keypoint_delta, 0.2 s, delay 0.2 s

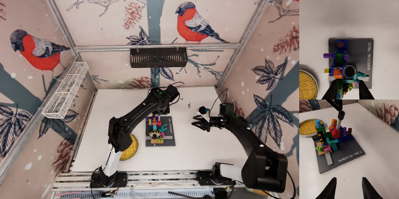R 265 702 405, -78 52 35, 42 1 91, 37. L 52 675 459, -1 94 35, 100 0 2, 32. Camera 883, -1 77 64, 100 1 0

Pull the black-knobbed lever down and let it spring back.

R500500500502500504498500496 L501515508497500500506500501
